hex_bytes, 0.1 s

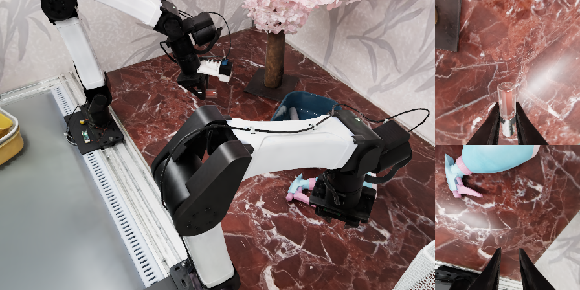R 233 613 394, 17 98 7, 87 -12 -47, 30. L -43 666 858, 32 95 -2, -24 6 -97, 22. Camera 738, 0 72 70, 100 0 0

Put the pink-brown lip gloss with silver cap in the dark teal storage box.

800800800800800800AD08A381382E81D86F802FFF
